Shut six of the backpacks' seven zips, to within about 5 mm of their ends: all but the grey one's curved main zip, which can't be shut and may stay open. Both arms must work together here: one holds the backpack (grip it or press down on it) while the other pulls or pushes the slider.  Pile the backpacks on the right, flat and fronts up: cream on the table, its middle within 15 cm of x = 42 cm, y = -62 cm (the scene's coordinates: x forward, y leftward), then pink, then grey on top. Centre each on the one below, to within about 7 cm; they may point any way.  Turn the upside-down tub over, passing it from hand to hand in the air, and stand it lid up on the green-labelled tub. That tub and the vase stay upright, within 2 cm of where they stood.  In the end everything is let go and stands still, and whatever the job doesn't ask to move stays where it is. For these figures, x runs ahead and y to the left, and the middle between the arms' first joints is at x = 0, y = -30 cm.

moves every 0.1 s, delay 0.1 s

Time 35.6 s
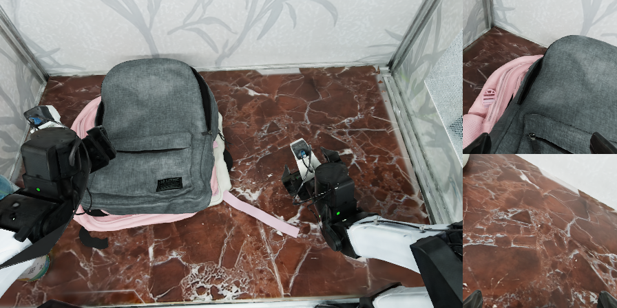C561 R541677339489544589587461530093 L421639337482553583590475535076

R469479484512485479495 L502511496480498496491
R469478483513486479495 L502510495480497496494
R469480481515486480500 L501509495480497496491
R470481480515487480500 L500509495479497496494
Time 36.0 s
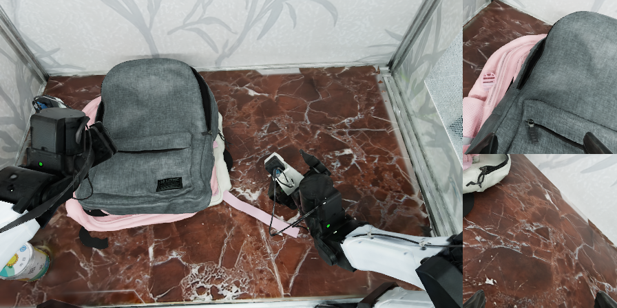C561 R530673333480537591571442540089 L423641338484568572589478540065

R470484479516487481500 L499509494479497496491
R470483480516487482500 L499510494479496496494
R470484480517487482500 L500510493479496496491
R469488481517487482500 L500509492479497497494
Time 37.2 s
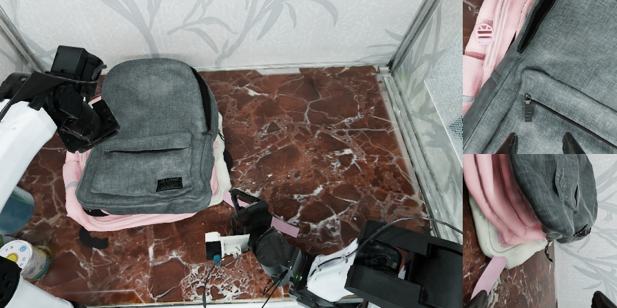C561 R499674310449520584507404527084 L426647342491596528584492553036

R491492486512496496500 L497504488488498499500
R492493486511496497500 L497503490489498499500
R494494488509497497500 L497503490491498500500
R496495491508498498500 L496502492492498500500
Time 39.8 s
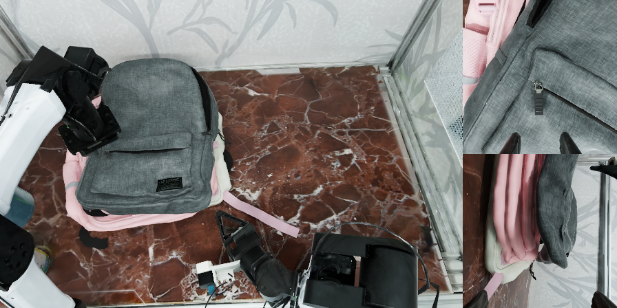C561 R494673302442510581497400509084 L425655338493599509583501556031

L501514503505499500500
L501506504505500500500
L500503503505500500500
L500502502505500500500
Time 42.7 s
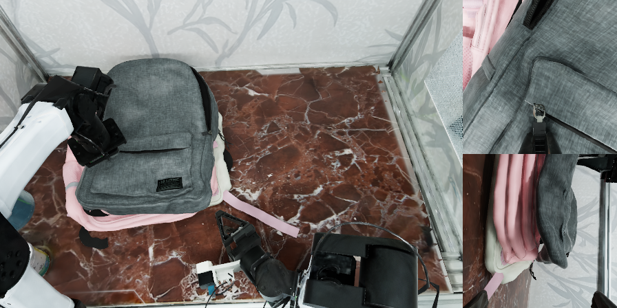C561 R494673302442510581497400509084 L424663340493599514582498557008

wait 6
R497500503
R495500506
R489500513502500501500
R484499520503500502500
R482497523503500503500
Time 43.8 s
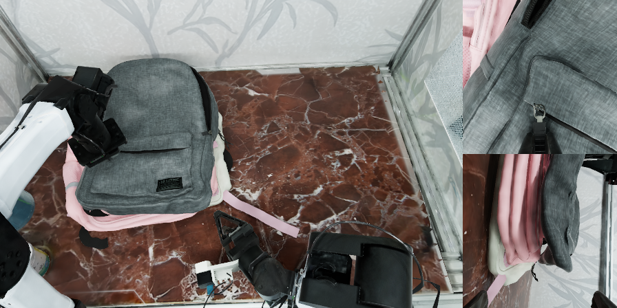C561 R492676304442511581494401510084 L425663340493599514582498557008

R483492522504499504500
R483489520504498505500
R483490520504498505500
R484491520504499505500
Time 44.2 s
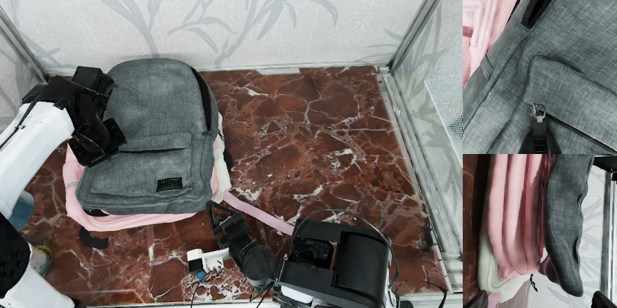C561 R488677310443509581496400508084 L425663340493599514582498557008

R484490520504499504500
R484490520503499504500
R485490520503499504500
R489493515502498502500
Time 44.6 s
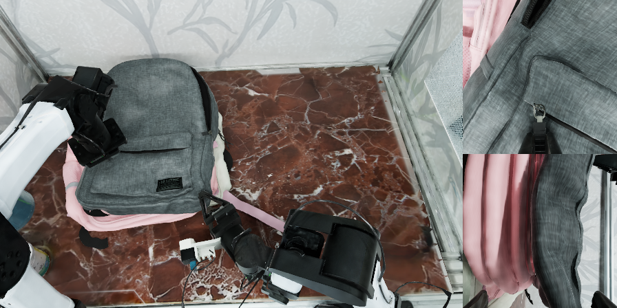C561 R483675316442505582500400506084 L425663340493599514582498557009

R491497513
R491498512
R490497514502499501500
R489496515
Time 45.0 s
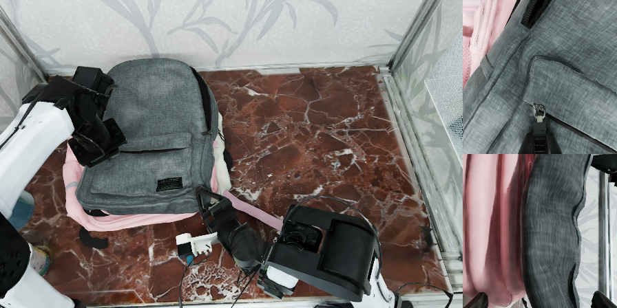C561 R482675317442505581499400505084 L424663340493599514582498557009

R489496515
R489494515
R491496512501499502486 L501501498
R492497511501499502486 L501501498
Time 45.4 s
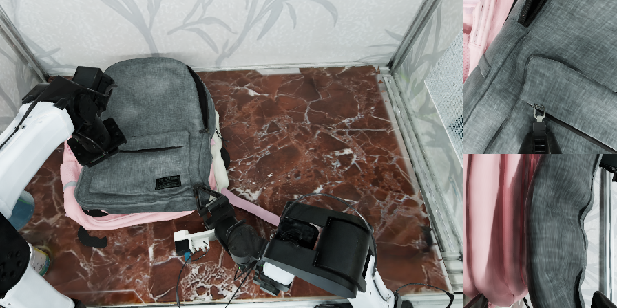C561 R481676319442506581498400506078 L424663340491599514581499558009

R493495509502499503460 L501501498
R493491509502499504460 L502501499
R493492509501499504460 L502501499
R494495508500499503460 L502501499
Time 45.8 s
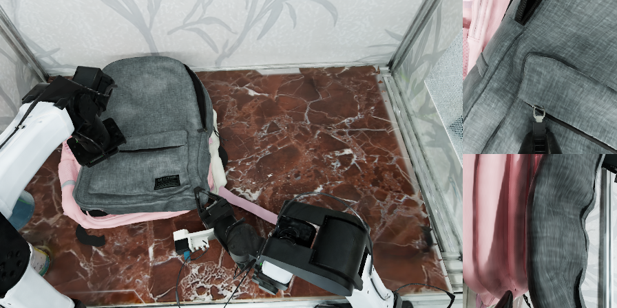C561 R480676320442505581498400504044 L424663340491599514581499558009

R494495508500499503460 L502501499
R494495508500499503460 L502500499
R494495507500499503460 L502500499
R495495506500500503490 L502500499
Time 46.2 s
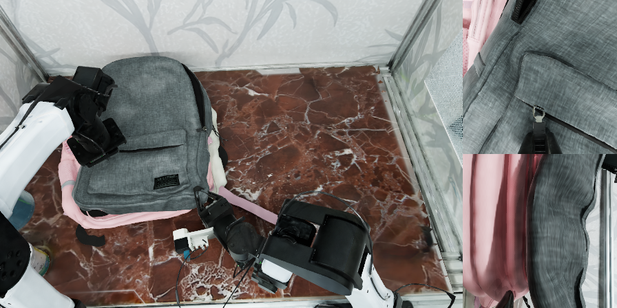C561 R480676320441505581498400504043 L424663340491599514581499558009

R496496506 L502500499
R497496505 L502501499
R497496504 L502501498
R498496504 L502500498
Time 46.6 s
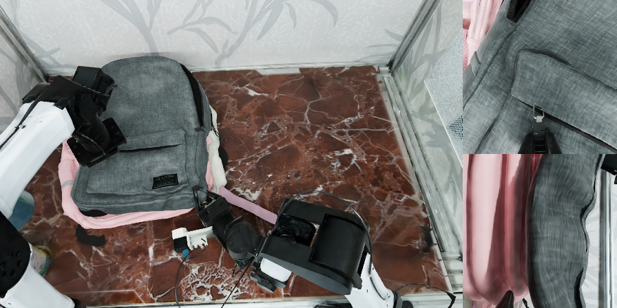C561 R479676320441504581498400504043 L424663340491599514582499558009

R498496504 L502500498
R498496504 L502500498
R498496504 L502500498
R498496504
R499496504
R499496504
R499496504
R499496504
R499496504
R499496504
R499496504
R499496504 L504500499
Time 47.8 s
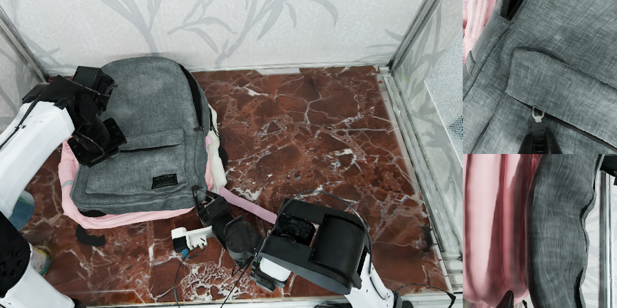C561 R479676321441504581498400504043 L424663340492599514582499557009

R499497504 L509500500
R499496504 L521500501
R499496504 L532500501
R499497504 L540501502
R499497503 L542501502
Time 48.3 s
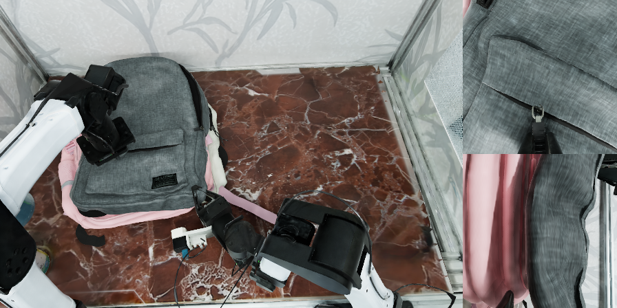C561 R479676321441504581499400504043 L432663341493599513583498556009

R499497503 L542501502
R499497504 L543501502
R499497504 L543501502
R499496504 L543501501
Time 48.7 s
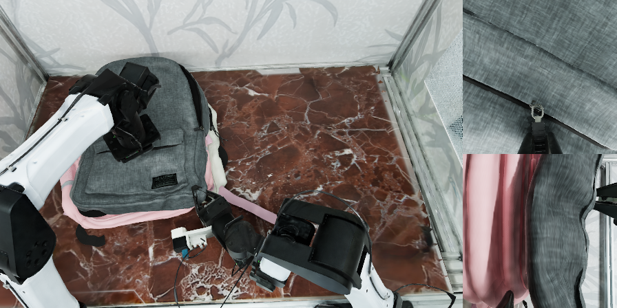C561 R479676321441504581499400504043 L446663342493599513583498556009

R499496503 L542502501
R499496504 L538502501
R499496504 L531502500
R499497504 L526502500
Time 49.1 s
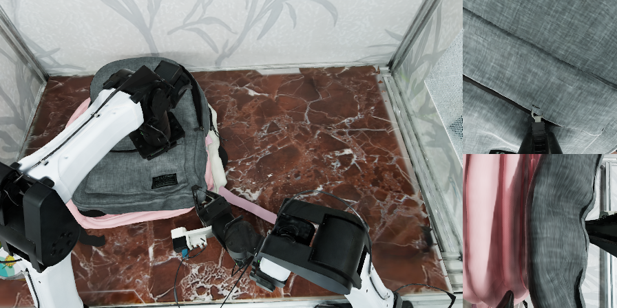C561 R479676321441504581499400505043 L458663344493599513583499556009

R499496504 L523502499
R499496504 L521502499
R499496504 L519502499
R499496503 L516502499
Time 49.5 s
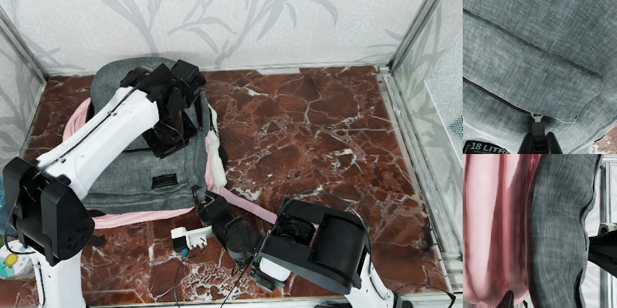C561 R479676321441504581499400505043 L463664344493599513583499556009

R499496503 L514502498
R500496504 L513502498
R500496504 L514502499
R499497503 L515502499
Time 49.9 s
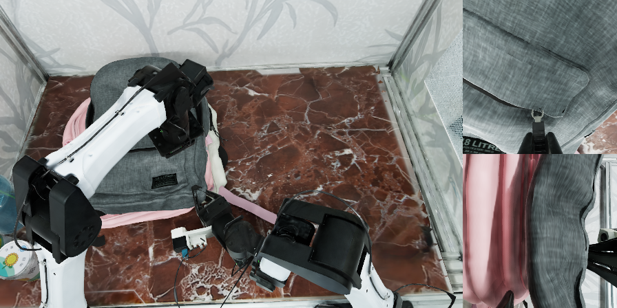C561 R479676321441504581499400505043 L465664344492599513583499556009

R499497504 L514502499
R500496504 L514502499
R500496504 L514502499502499498500
R499497503 L514502499502499498500
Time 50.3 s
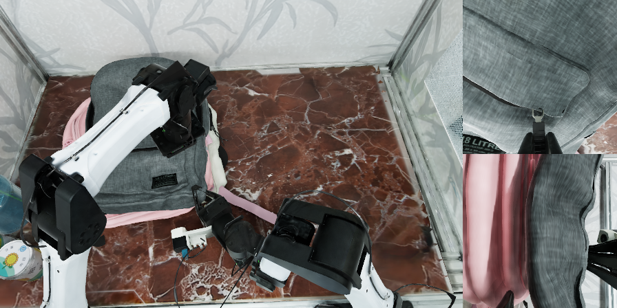C561 R479676321441504581499400505043 L465664344490599512583501556009

R499497503 L514502499502499498500
R500497504 L514502499502499498500
R500496504 L514502499502499498500
R499497503 L514502499502499498500
R500496504 L514502499502499498500
R500497504 L514502499502499498500
R500497504 L514502499502499498500
R500496504 L514502499502499498500
R500496503 L514502499502499498500
R499497503 L514502499502499498500
R500497504 L514502499502499498500
R500497504 L514502499502499498500
R500497504 L511502499502499498522
R500497503 L508502498502499498522
R500497503 L507493504505498499515
R501498501 L502481524512495499500
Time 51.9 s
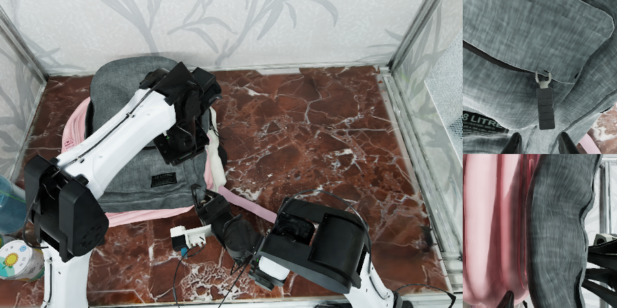C561 R478676322441504581500400505043 L469666335493600498585507552030

R502498500 L497460534518495499500
R502498499 L494446537521496500500
R502498499 L478450533523499501512
R502498499 L462461527522502504512
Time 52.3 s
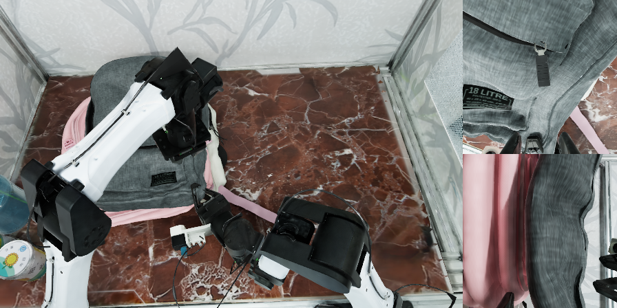C561 R478676322441504581500400505043 L471655337498600504587500550035

R502498499 L450471520520502507507
R501498499 L449465527526503505510
R501499499 L452461534532505503510
L457463538533505502506
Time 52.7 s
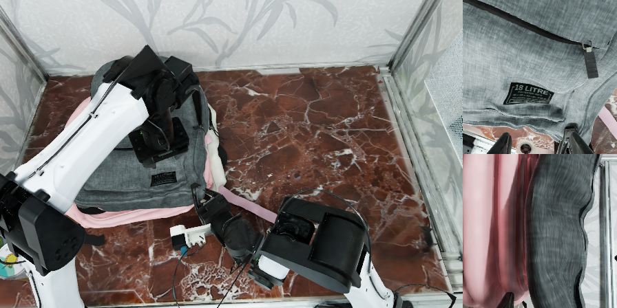C561 R478676322441504581500400505043 L457652330494600501590505542051

L457463541534505502511
L456464543535506503510
L456466542534505503506
L455463541535505504510
